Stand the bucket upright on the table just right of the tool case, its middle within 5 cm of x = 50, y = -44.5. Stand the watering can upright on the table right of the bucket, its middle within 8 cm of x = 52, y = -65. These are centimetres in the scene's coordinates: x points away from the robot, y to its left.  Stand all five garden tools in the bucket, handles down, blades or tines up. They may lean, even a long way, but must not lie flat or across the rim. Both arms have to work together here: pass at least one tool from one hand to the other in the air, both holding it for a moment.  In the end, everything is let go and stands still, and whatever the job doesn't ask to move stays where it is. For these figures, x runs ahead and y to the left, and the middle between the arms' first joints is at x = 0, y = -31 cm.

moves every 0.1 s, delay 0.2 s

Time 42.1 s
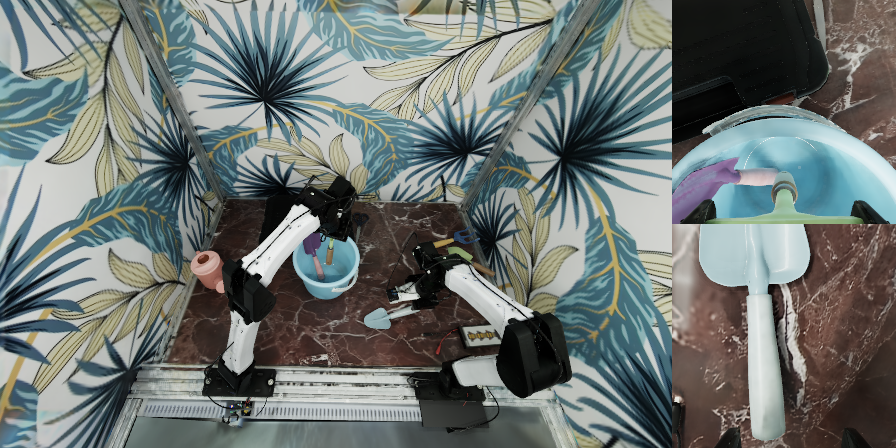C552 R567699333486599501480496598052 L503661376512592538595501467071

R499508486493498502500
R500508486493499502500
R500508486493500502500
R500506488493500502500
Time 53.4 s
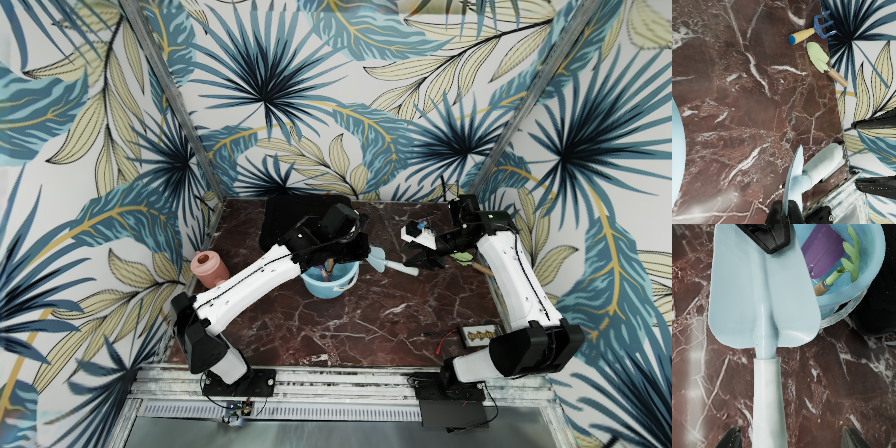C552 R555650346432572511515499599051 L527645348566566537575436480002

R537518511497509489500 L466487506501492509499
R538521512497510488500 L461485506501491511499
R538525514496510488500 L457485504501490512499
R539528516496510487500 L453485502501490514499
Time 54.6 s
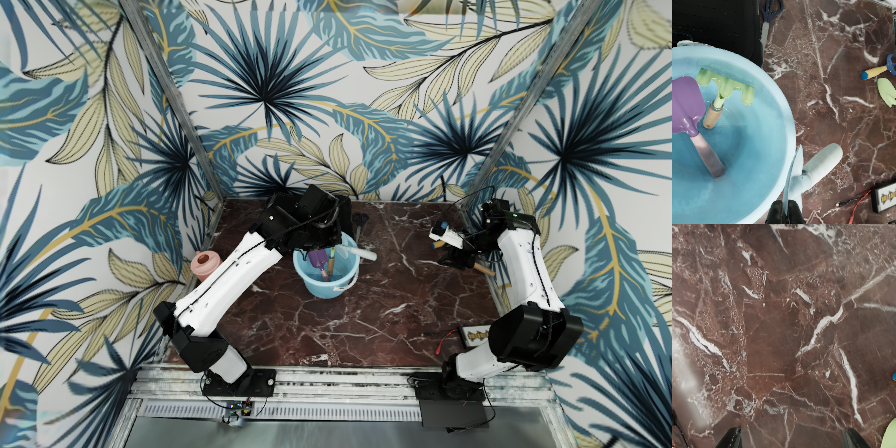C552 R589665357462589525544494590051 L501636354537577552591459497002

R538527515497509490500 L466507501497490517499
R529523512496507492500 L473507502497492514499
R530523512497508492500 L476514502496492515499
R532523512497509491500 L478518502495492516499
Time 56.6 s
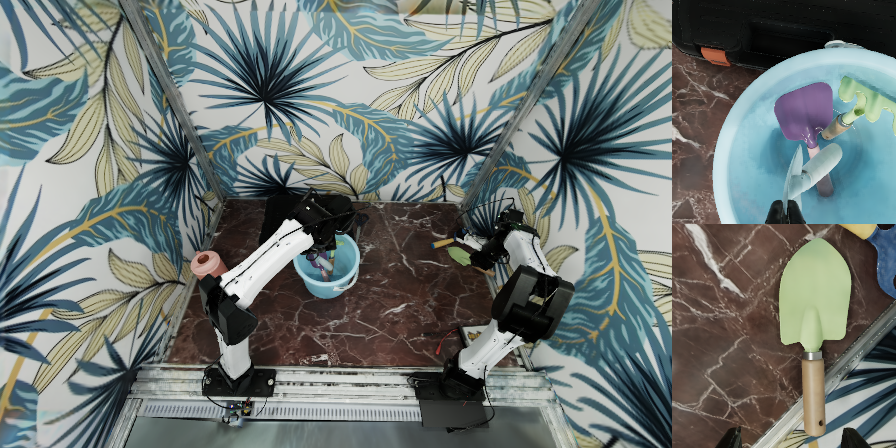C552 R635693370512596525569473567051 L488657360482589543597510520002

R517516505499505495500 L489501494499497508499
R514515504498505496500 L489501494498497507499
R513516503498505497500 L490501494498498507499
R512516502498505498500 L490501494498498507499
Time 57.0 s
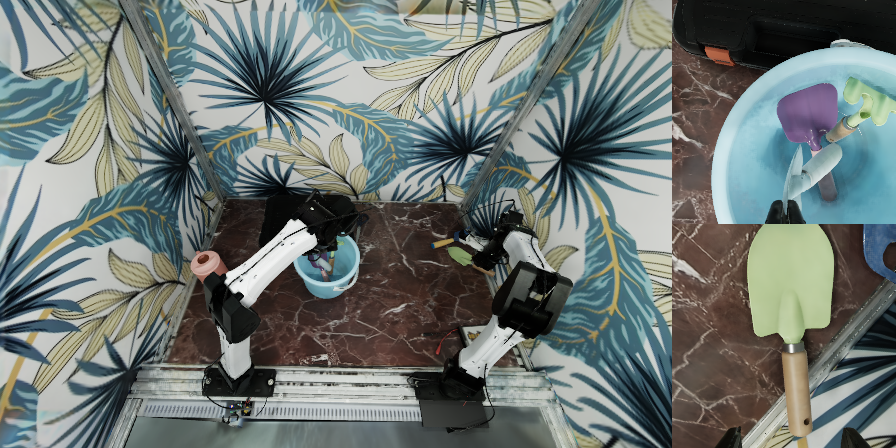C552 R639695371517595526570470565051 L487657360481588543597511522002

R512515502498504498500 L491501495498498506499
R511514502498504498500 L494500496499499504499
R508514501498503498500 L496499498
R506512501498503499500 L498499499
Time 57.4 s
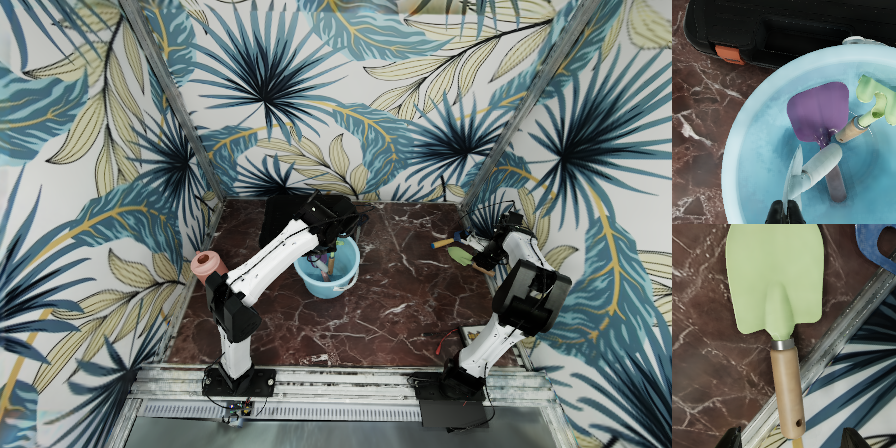C552 R642697372520595525571468563051 L486657359476588542596515523002

R505510500498502499500
R504510500
R503510500
R503510500
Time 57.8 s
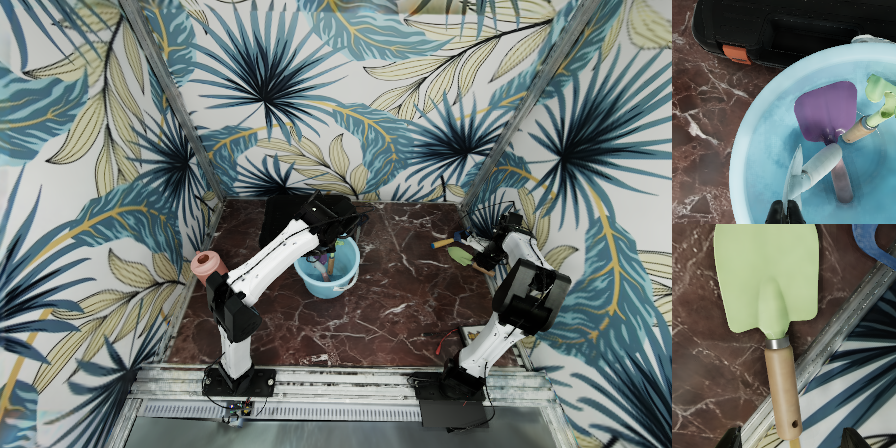C552 R643697372522594525571467563051 L485657359475587542596517523002

R502509500
R502505500
hold
hold
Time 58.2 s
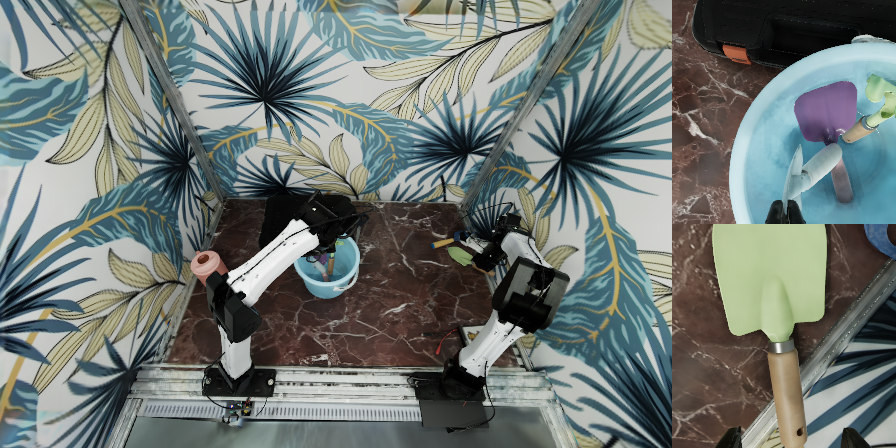C552 R643700372522595522572469563051 L485657359475587542596517523002

hold
R503512504500498501500 L499514496497498500499
R507526508500496501500 L498529492494496499499
R506527508500495501500 L498529491494496499499
R505529508500495500500 L501539494493496499499
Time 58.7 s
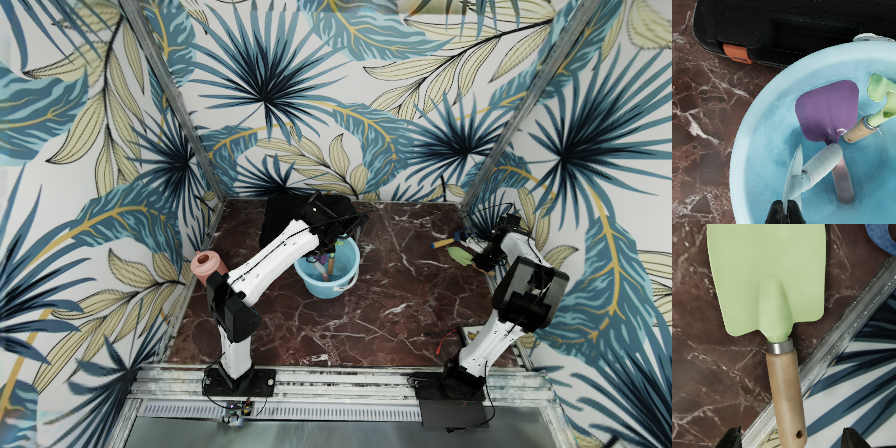C552 R644703373522595522572469562051 L484658358475587542596516524002

R503526510502495500500 L504549497492497500499
R503525511502496501500 L505555498491498501499
R502525509501497501500 L507560499490499502499
R500516506501497501500 L512553500490499500498
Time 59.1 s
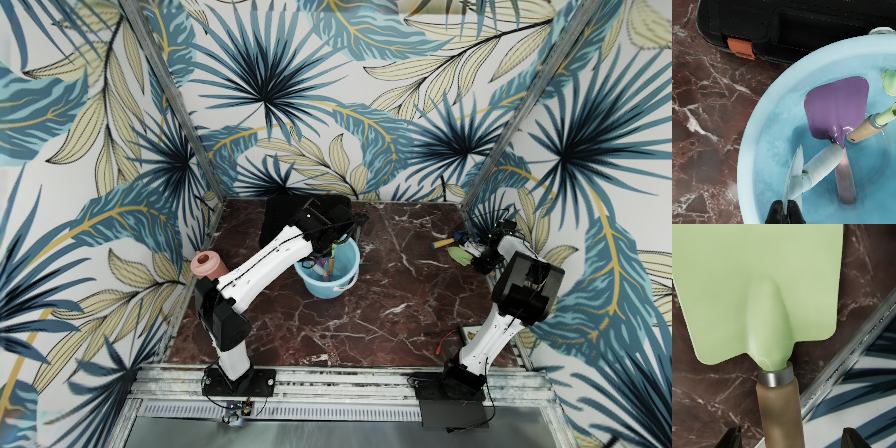C552 R647713375522595522571469564051 L482664356473587541595517526002

R498507505502497501500 L509529502495499498499
R497504503501497501493 L506507503500498495499
R495505501500497502493 L503504501500498496499
R495505499500497502495 L502504499499499497499
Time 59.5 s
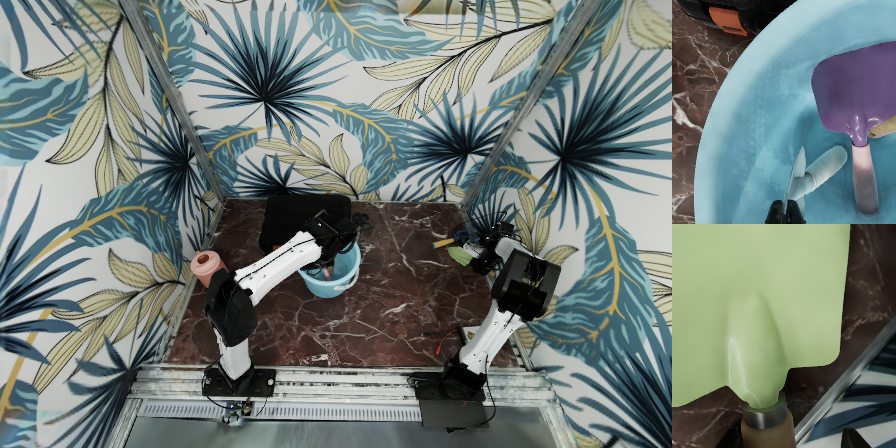C552 R648714376523595523570467563049 L484674356472589537595519525002

R495505499500497502500 L501504498
R495504499500497502500 L500503498
R496503499 L500503497
R496503499500499502460 L500503497498499499521
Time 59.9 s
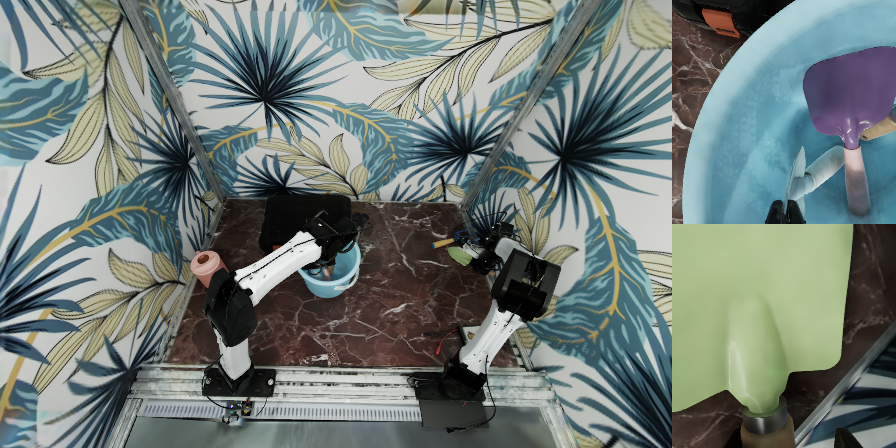C552 R648715376522595523569468565044 L485674357473589537595518526002

R496503499500499502460 L501503498498499499521
R497501500500500501478 L500502499498500500515
R498501500500500501479
R498501500500500501479 L498500501
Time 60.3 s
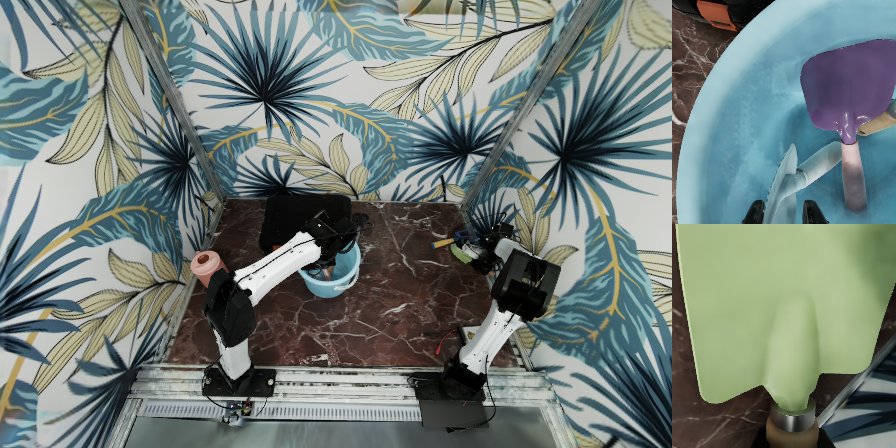C552 R647715376521595524569468565022 L486674356475590535595516526021

R498501500500500501479 L497500501
R494491503 L497489501
R491481506 L497477501501501501500
R482467506501500502490 L500461501502502499500
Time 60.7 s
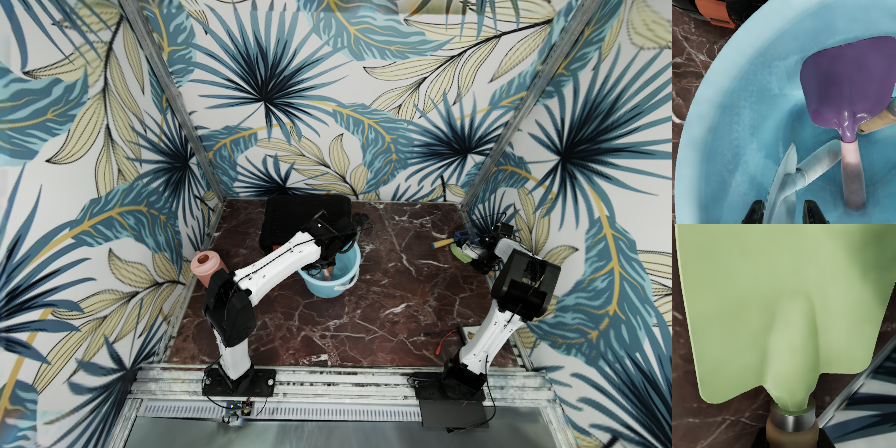C552 R647715376521595524569468565022 L485674355475590535595516526021

R474454509503500502490 L502452500502504497500
R467449506506500503490 L508458498500507495500
R464444502509501503490 L512470495497510493500
R464445498510501503490 L516481494495512493500
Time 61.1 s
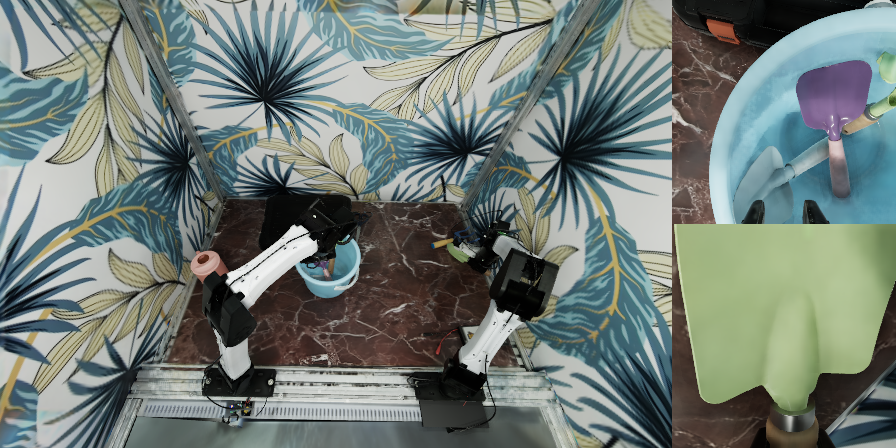C552 R639710377516596523569473567022 L487659357482590540597508524021

R462454491509501504490 L521488495495513491524
R460463487508501506490 L525489497495513490524
R459466486508501506490 L527491498496514489513
R460465487509501506490 L530490499497514488500
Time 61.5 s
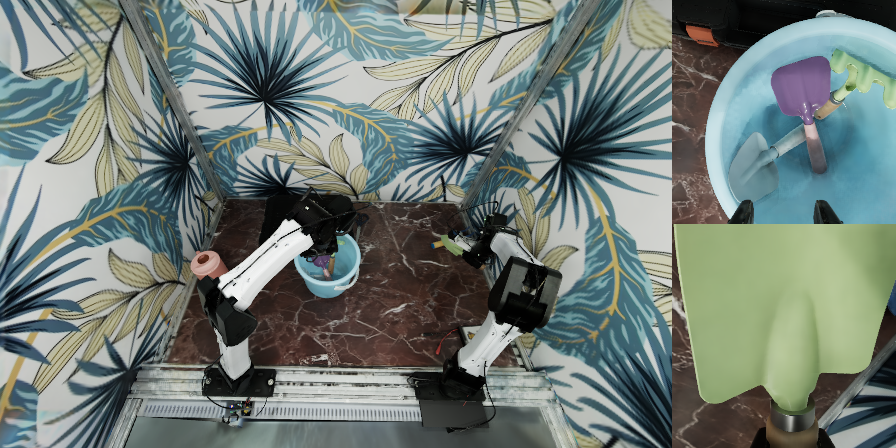C552 R628701375512595529570471565022 L491654355493592538599501516045

R460464489510501506490 L531491499497514487500
R460464488510501506490 L533489501498514486500
R459466487510500506490 L534489502499515486500
R459467486510500506490 L535489502499515485500
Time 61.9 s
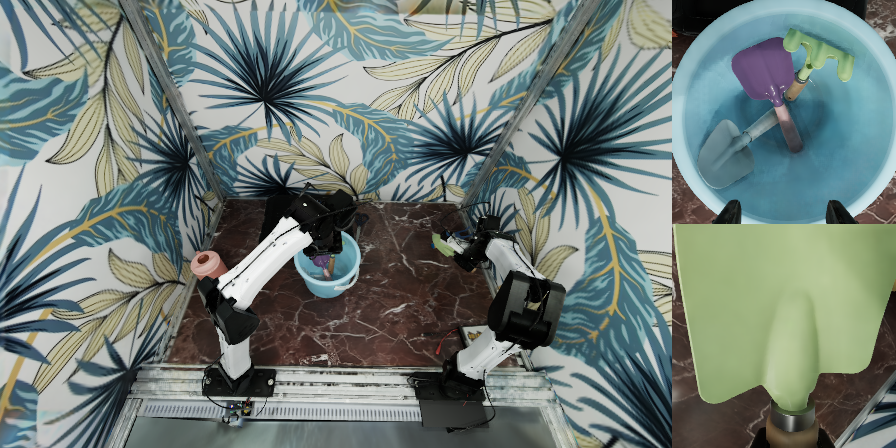C552 R614693369504593535571472564022 L499651353509594532599490503046

R460468485510500507490 L536489502499515485500
R461468485510501507490 L536488503499515485500
R461468484510501508490 L536488503500514484500
R460469483510501508490 L536488503500514484500
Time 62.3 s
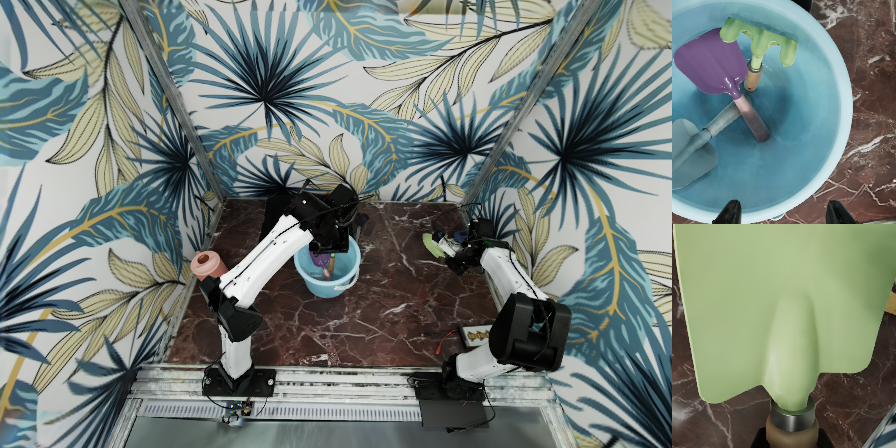C552 R603688365498591541572473564022 L506649353522594528598479494046

R461470482510500508490 L536488502500514484500
R461471482510500508490 L538487503501515484500
R462471482511500508490 L538487503501515484500
R463471481511500509490 L538487503501515483500
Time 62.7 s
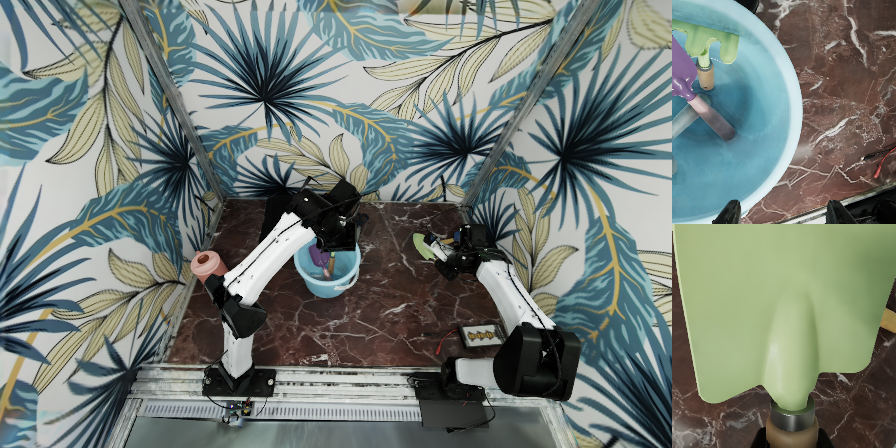C552 R590682359491588547572473564022 L514647352536591521593467484046

R464471480511500510490 L538486503501515483500
R464470481511501510490 L537486503501515483500
R465471481511500510490 L537486503501515483500
R469472482511501510490 L534487502501514484500
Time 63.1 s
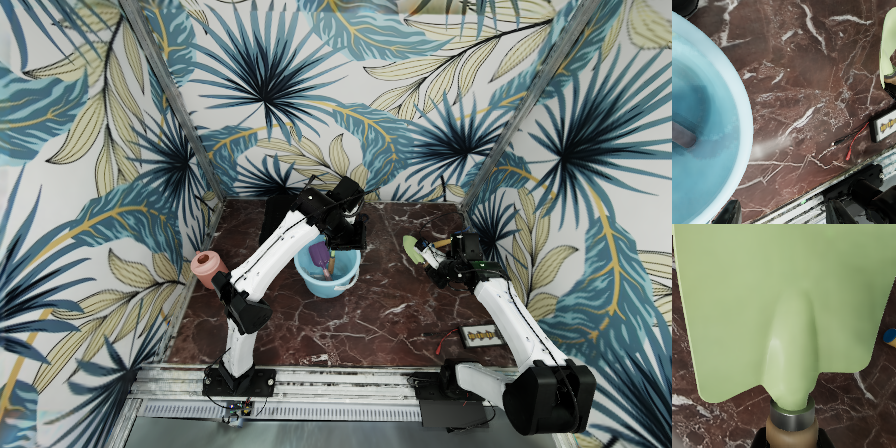C552 R577677352482583553572474565022 L522646352549586514586455475046

R476475485510502509490 L531488502502513485500
R482476489509503508490 L528489502502512486500
R487478493509503506490 L525489503503510487500
R491480496509503505490 L522490503503509489500
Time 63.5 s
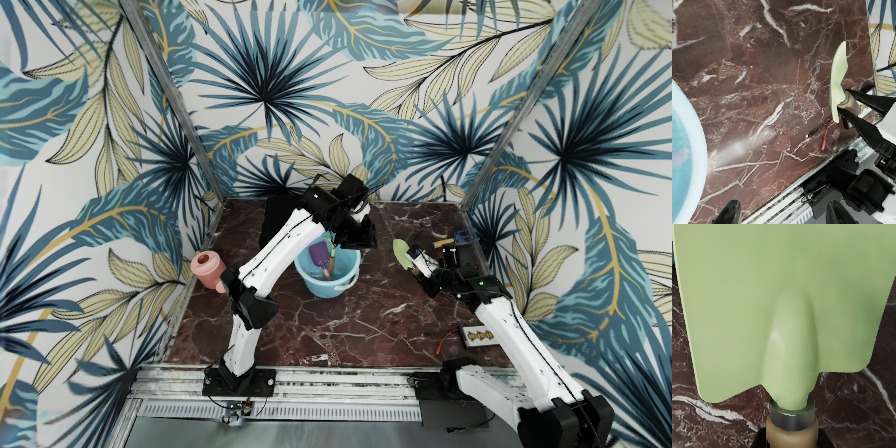C552 R566672344471577557571478566022 L530645351560580505577445469046

R494481497509503504490 L519490504503508490500
R495480500509503504490 L518491504503507491500
R496479501509503503490 L516491504503506492500
R496480502509503503490 L515491504504506492500
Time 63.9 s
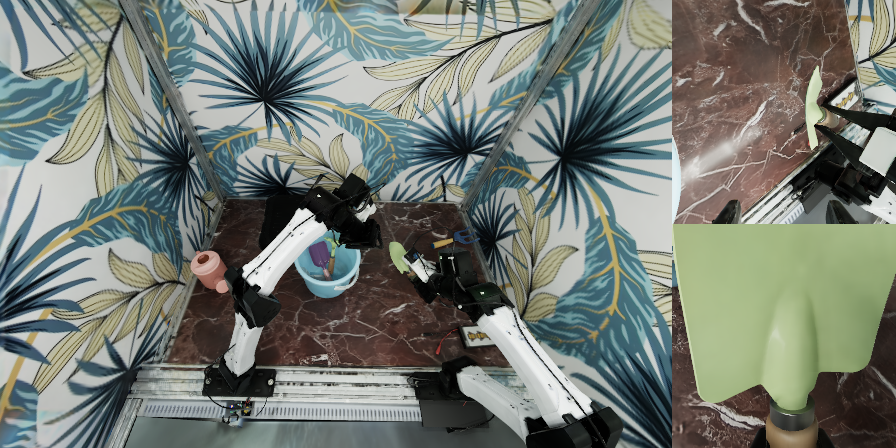C552 R563671342468576557572479567022 L533645351563577502573441466046

R496480501510503503490 L515491504504506492500
R496480501510503503490 L515492503504506492500
R498480504509503503490 L514493504503505493500
R501481507509504502490 L512493504503504494500
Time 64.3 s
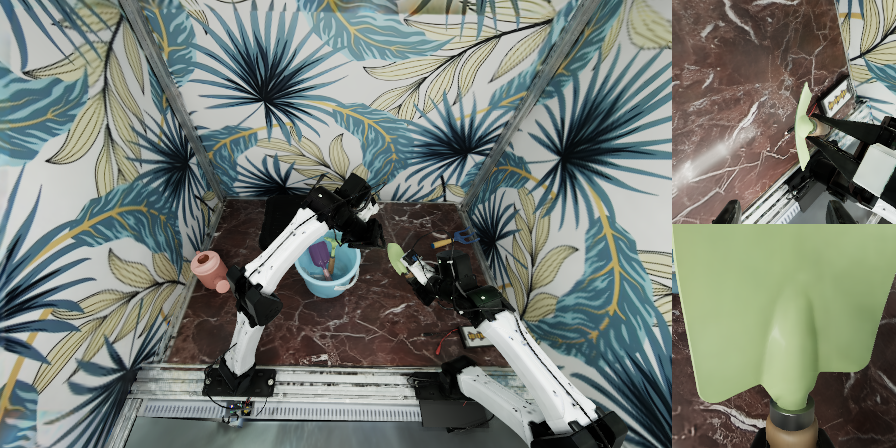C552 R560670340467574558571480567022 L534644351566575500571439465046

R502482508509504502490 L511494504503504495500
R502482508509504502490 L509493503504504495500
R502482508509503502490 L508493502504503495500
R502482508509503502490 L508493502503503495500
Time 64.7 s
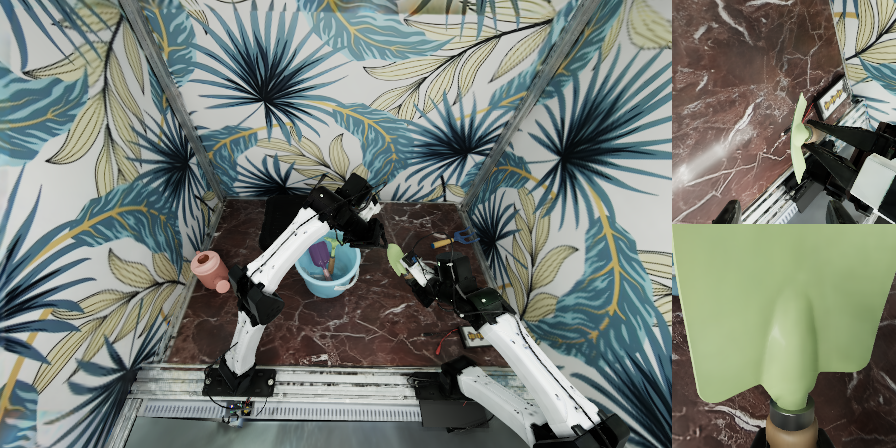C552 R560670339467574559572480566022 L536644351567574499569438464046

R501483507508502501490 L507494502503503496500
R501488505505502501490 L505495501502502497500
R500493504503501500490 L503497501
R500495502 L502498501
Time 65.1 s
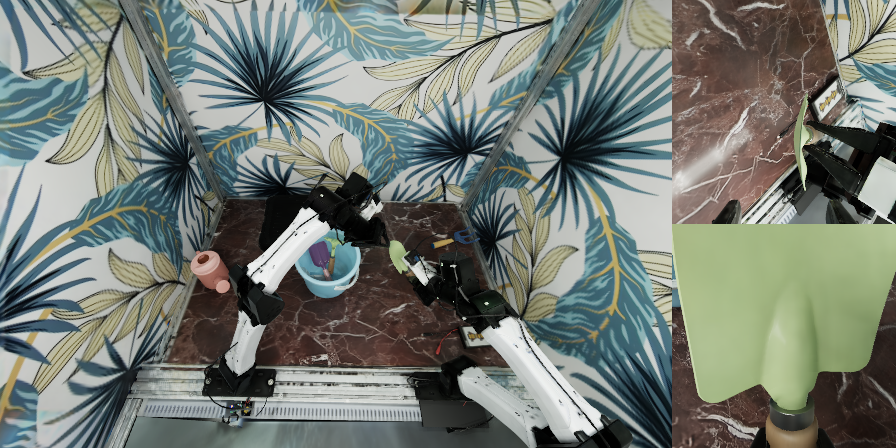C552 R561667341467570564574477563022 L537643352569572499566436461046

R499495501
R499496501
R499496501
R499497501
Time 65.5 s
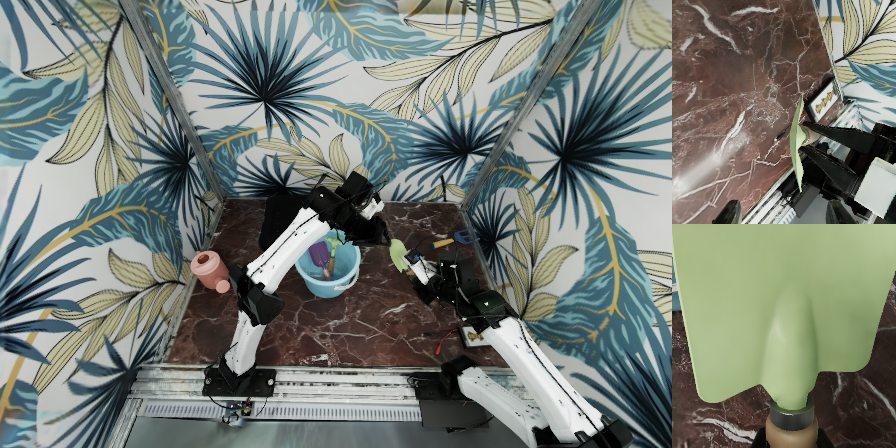C552 R561667341468569564574476563022 L537643352570572500566436460046

R500498500
hold
hold
hold
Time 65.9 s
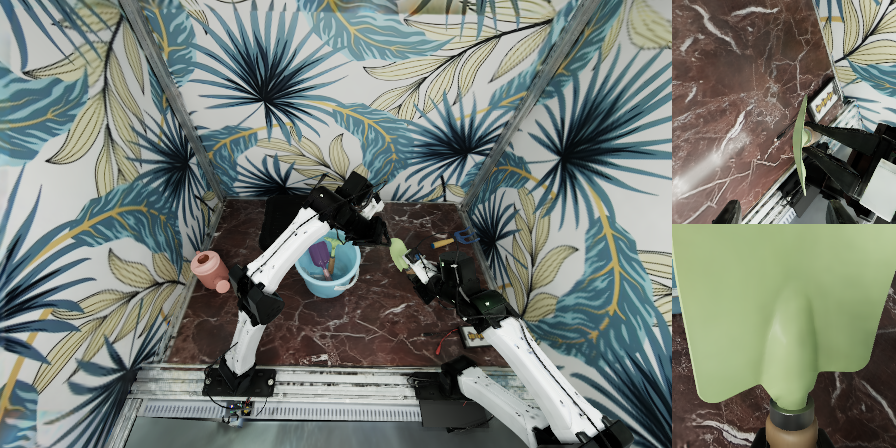C552 R561665341467569565574476563022 L538643352570571500565436460046

L511507502
L522514505500499501500
L527518507
L529521506500498502500
L524516504501498502500
L520510504502497501500
L512504504502497501489
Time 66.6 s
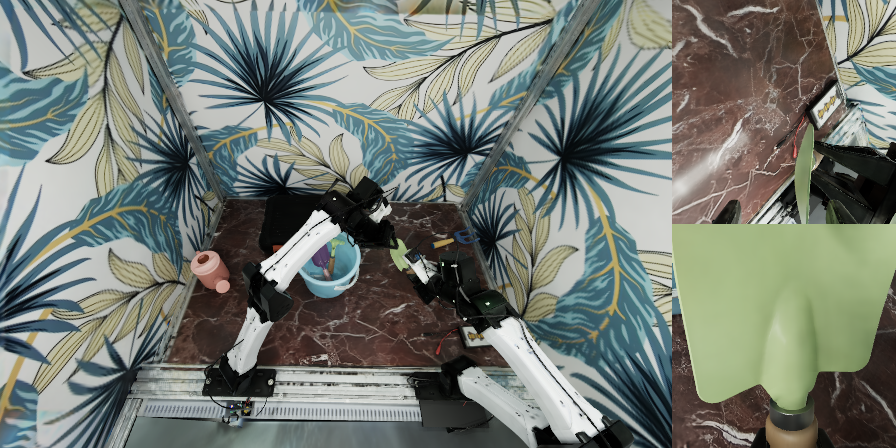C552 R561665341467569565574476563022 L546649353569573498566436460046

L506501503501497501489
L503500503501497500494
L501502500
L500503500
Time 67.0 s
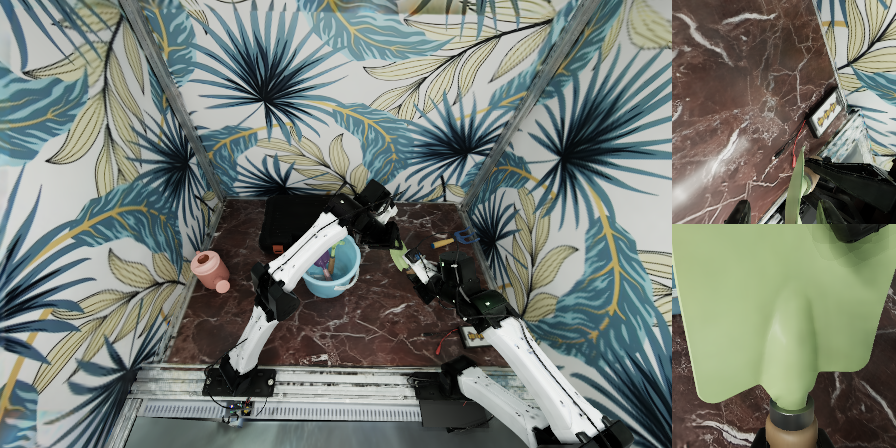C552 R561665341467569565574476563022 L549650354569572500566437460036

hold
L500496498501499500488
L500496498501499500488
L499496498501500500493
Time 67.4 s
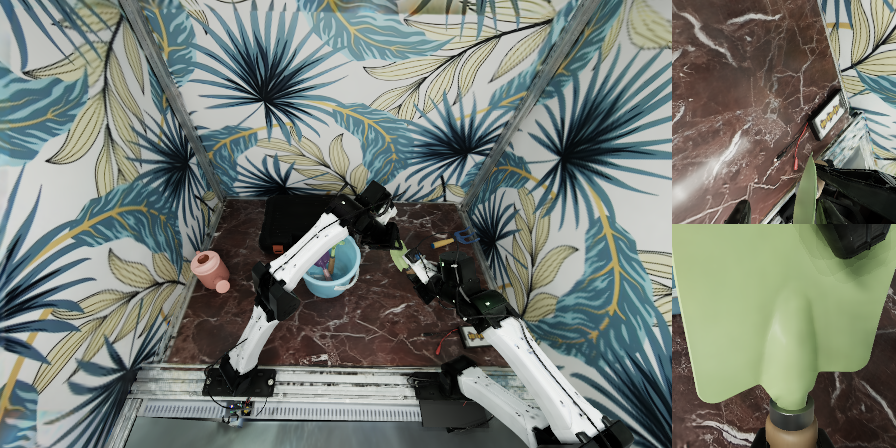C552 R561665341467569565574476563022 L549652355568573501567437461030

L499496498
L498495499
L498496499
L499496499500500500477
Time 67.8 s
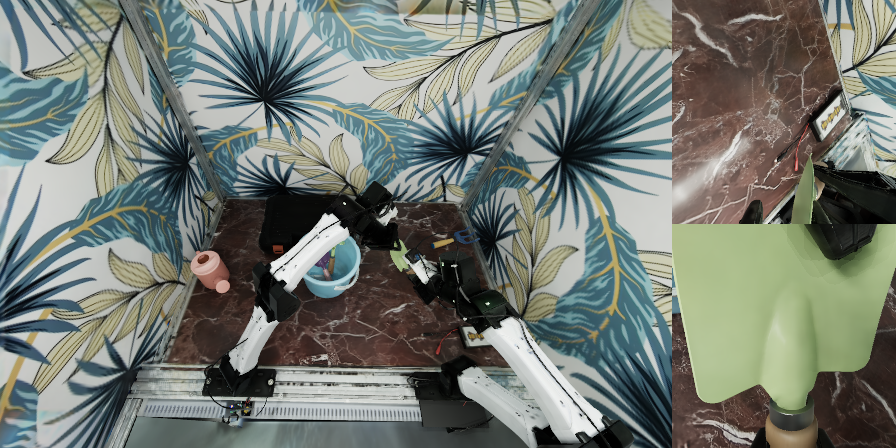C552 R561666341467569565574476563022 L549651354568573501568438461023

L499498499500500500477
L499499500500500500492
L498501501
L498501501
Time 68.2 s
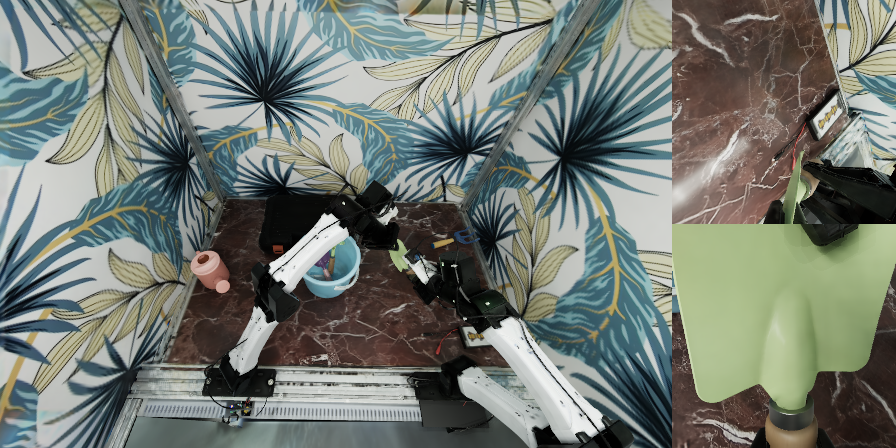C552 R561666341467569565573476563022 L549651354569573501567437461003

L498501501
L498501501
hold
R500500500500501501531
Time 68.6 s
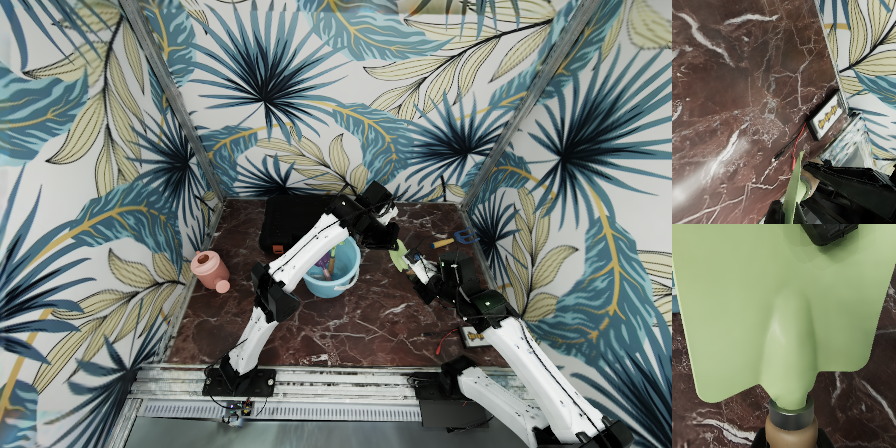C552 R561666341467569565573476563022 L549651354569573501567437461003

R500500500500501501531
R500500500500501501526
hold
L501498500
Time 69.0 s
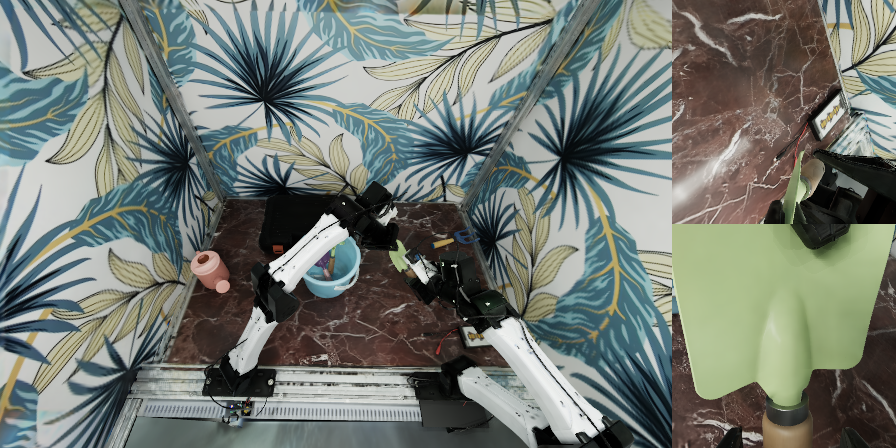C552 R561665341467569565574476563051 L549651354568573501568438461003

L501498499
L501498499
R504493493 L502498499
R508485486 L501498500
R514476478499501500500 L501498500
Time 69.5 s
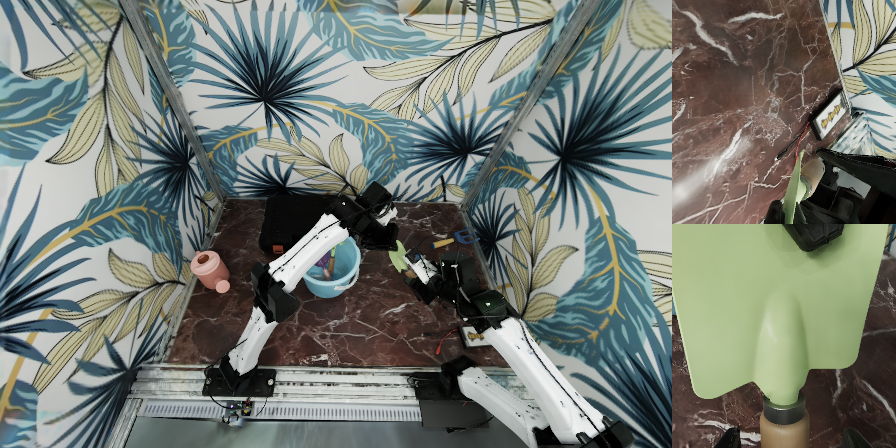C552 R561664341467568565574476562052 L549651354568573501568438461003

R518472473497502499500 L501498500
R516483475494502499500 L502498499
R516497488490507499500 L491493502501498501498
R518508501485513500500 L481489504502495502498
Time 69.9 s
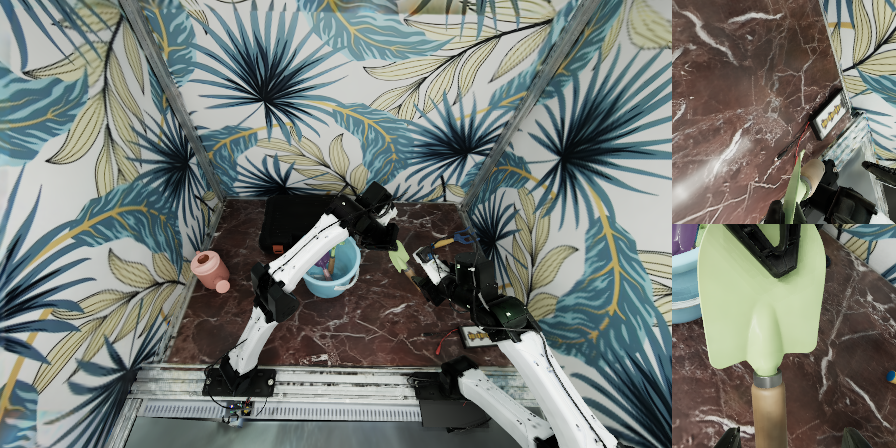C552 R565653336468564570577475559052 L549651354568573501568438461003

R518511513484518501500 L468483505503492504498
R518513520485520501500 L457480508504488506498
R515513516488517501500 L460486509503489506498
R516511515490516501500 L460493509502488508498
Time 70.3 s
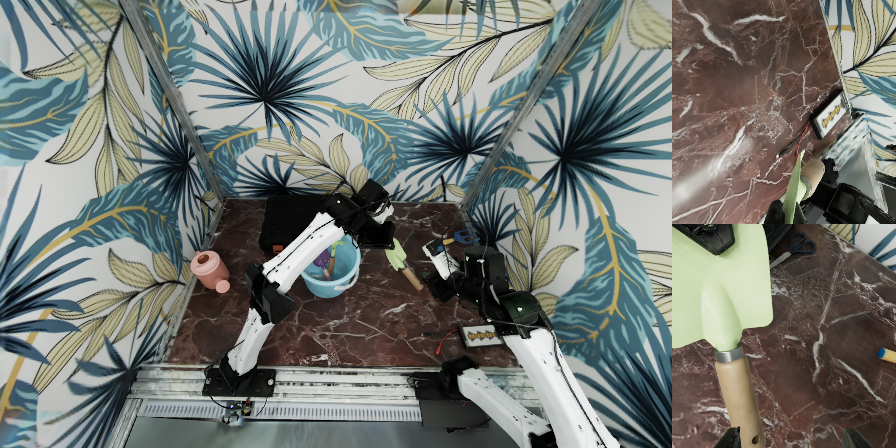C552 R569653340475570567585482550052 L543646354567574506570439462003

R516508515491516501500 L459499508501487509498
R517507518492517501500 L455500508501485511498
R513508512493513500500 L465501507501488509498
R513509513493513500500 L464497507502486508498
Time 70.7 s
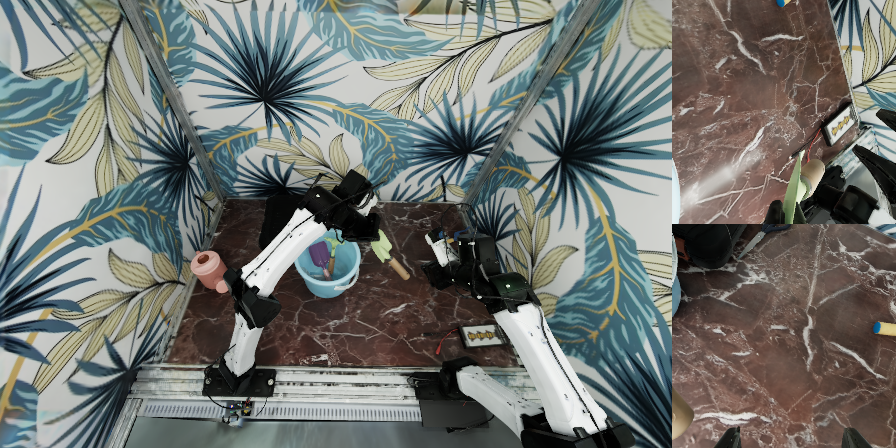C552 R574655347485576563593489536052 L529640356562577517577445467003

R514508515493514500500 L461499506502485508498
R516509521492516501500 L453499507501482509498
R519513523491518501500 L449496507503480509498
R520514525491520501500 L448495507504478510498
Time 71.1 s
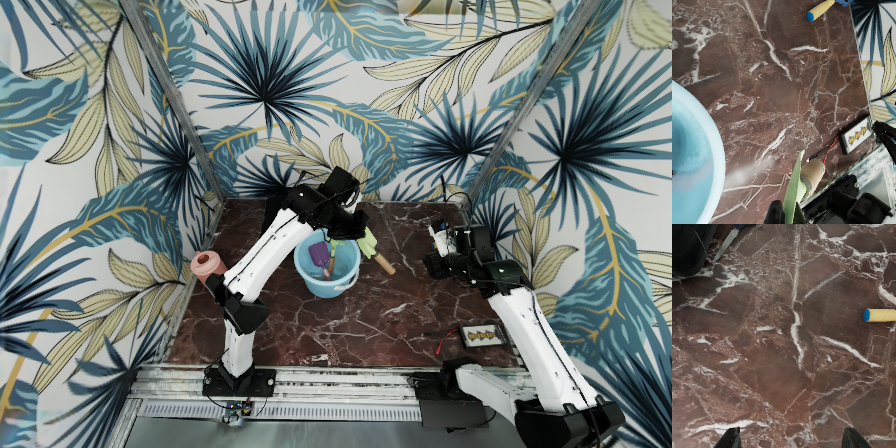C552 R576656352490578561596492526052 L520637356556579525582450473003

R518512521492518501500 L456500505503480510498
R519514524492520501500 L458503505503478510498
R522516527491522501500 L457507505503476511498
R525520532490524502500 L460514505503473512498
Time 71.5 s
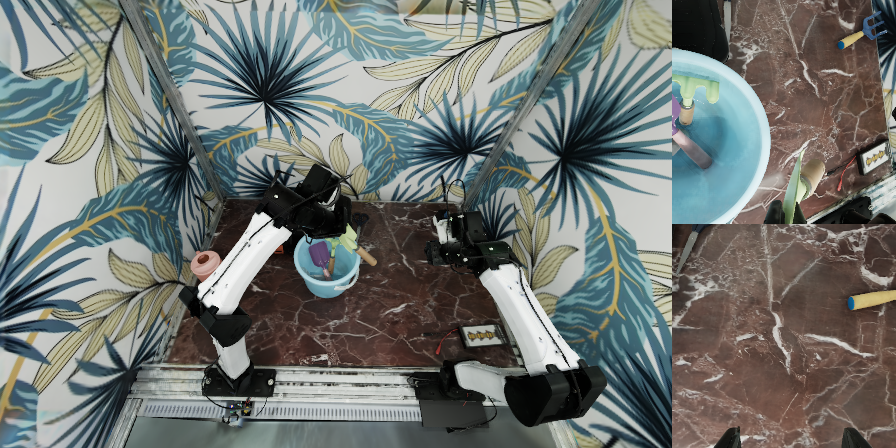C552 R581659360498582557600496509052 L507632356547579538588455484003

R527523532489526502500 L464516505504471513498
R520519518491519501500 L476514507504477510498
R519519517492519500500 L486520507504477510498
R521520518491520501500 L491525506504476510498
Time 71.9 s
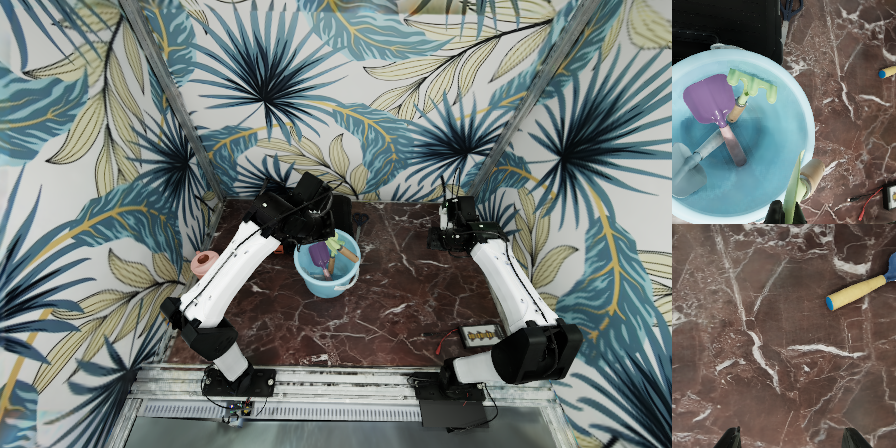C552 R588664372507586550599500486052 L496635355529582549594465503003

R519518516492517500500 L493522505504480509498
R522524517491519500500 L494525505505478509498
R522527516490521500500 L494528505507475509498
R519521514491517500500 L495525504507479508498
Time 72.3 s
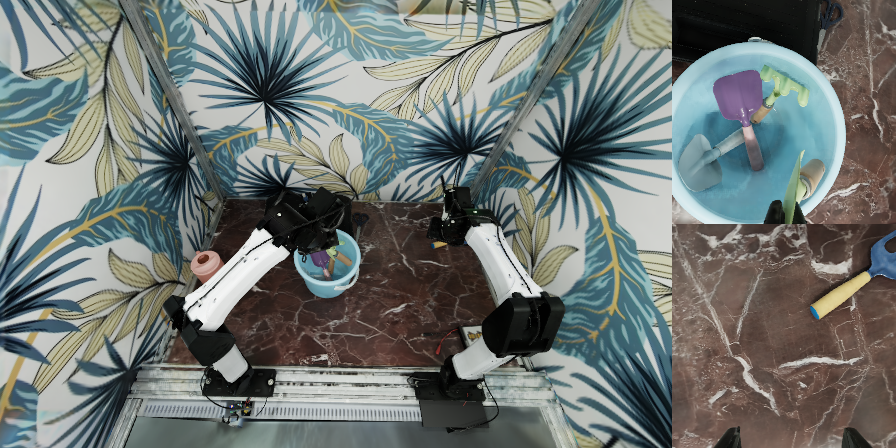C552 R592668379512588545595502470052 L496642354515584553595473516003

R522526514491519500500 L496528503508478509498
R523529513490521500500 L496531504509476510498
R520524510491517500500 L496527504508479509498
R521530511490519500500 L497531503508481510498
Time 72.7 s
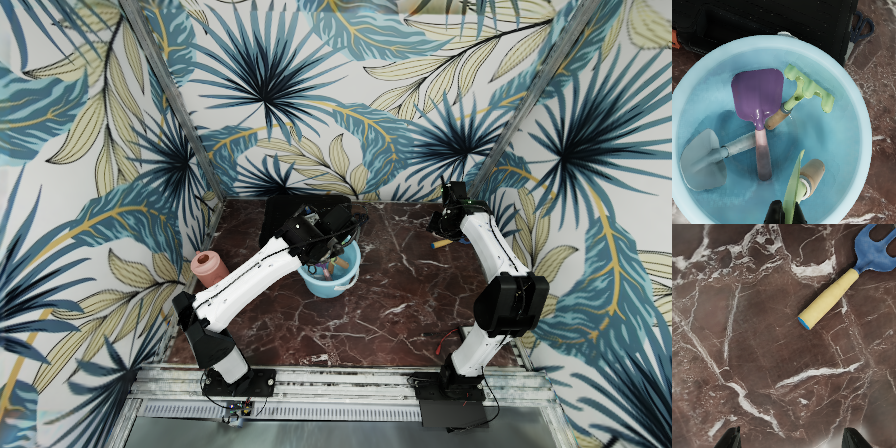C552 R598673389518590539587504451052 L496651351499582558592478532003

R523533510489521500500 L495533504508481510498
R520527508491517500500 L495528504507484510498
R522533507490519500500 L495520505506488509498
R523536506490521500500 L494511507505492507498
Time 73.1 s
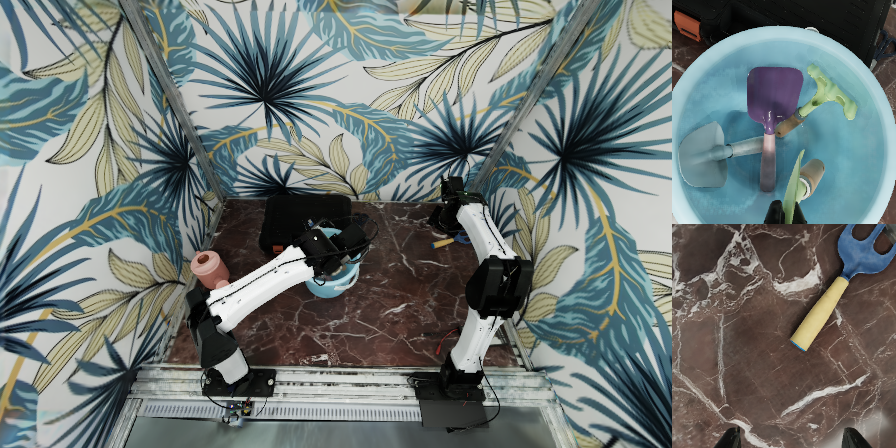C552 R603679395521592534578505438052 L497658350489579560589480542003

R520529505491518499500 L493508506504494507498
R521536503490519500500 L493508505503496507498
R521538501490520500500 L493508504503496508498
R519533501491517499500 L494508503502497507498
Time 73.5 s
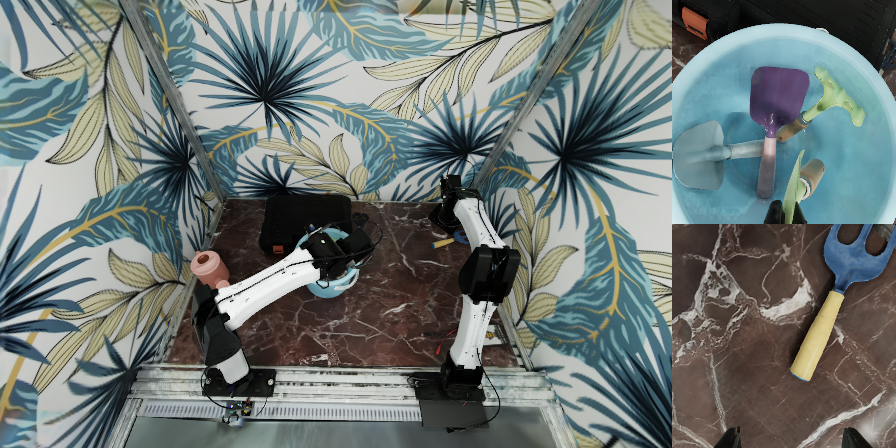C552 R607686401523593528566506425052 L497658351487578561586479546003

R519535497490517499500 L496506502501498506498
R517533493490515499500 L496503501501499504498
R516530494491515499500 L497500500
R516529492491513499500
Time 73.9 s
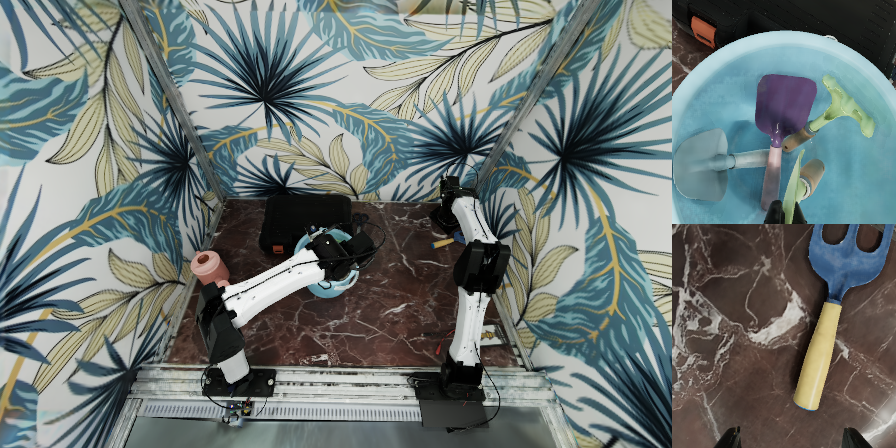C552 R612692405525594523553507415052 L496660352481576563586482548003

R514527490491511498500
R512525488490509498500
R511523488490508498500
R510522489491507498500
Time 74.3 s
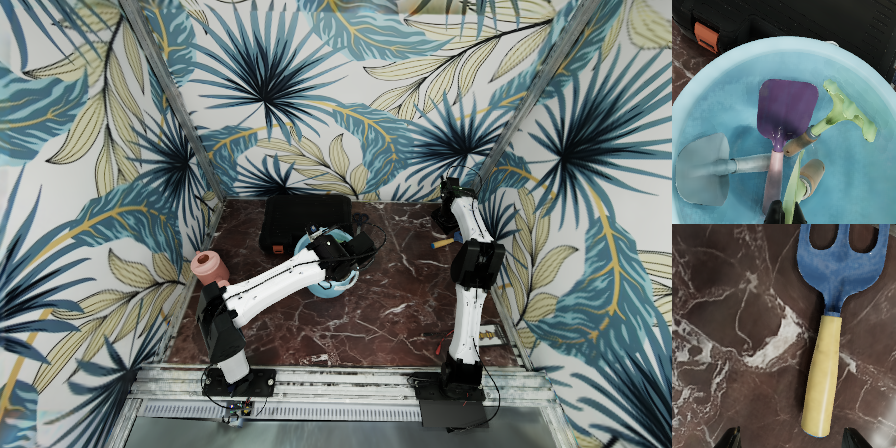C552 R615697407526595520543507410052 L496660352480575563586483548003

R510524486490507498500
R510524486490506498500
R510522487490505497500
R508519486491503497500
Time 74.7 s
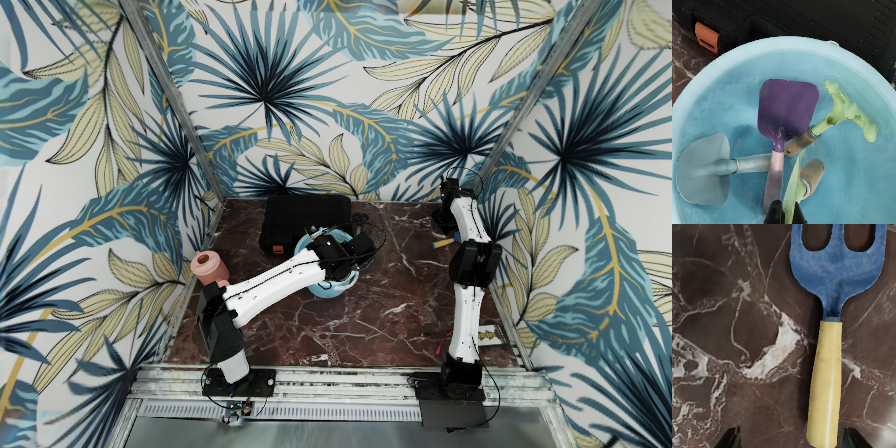C552 R616699408526595519537508408052 L496660352480575563586483548003

R507517485491502497500
R506516484490501497500
R507515485491501497500
R507514485491501497500
